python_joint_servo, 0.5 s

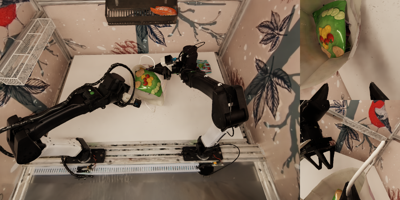R joints 15 92 61 26 -78 -29, 331 -49 295, -4 100 -2, 92 4 39, 2. L joints -47 70 58 -34 -15 80, 268 80 203, 63 -30 -72, -60 39 -69, 60. Camera -182 -43 855, 52 0 -85, -2 -100 -2
right.servo_j([0.261, 1.614, 1.066, 0.459, -1.354, -0.504])
right.gripper.move(0.002)
left.servo_j([-0.821, 1.221, 1.009, -0.597, -0.255, 1.400])
left.gripper.move(0.060)

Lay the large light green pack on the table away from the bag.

right.servo_j([0.261, 1.616, 1.067, 0.458, -1.356, -0.502])
right.gripper.move(0.000)
left.servo_j([-0.833, 1.289, 1.044, -0.567, -0.231, 1.386])
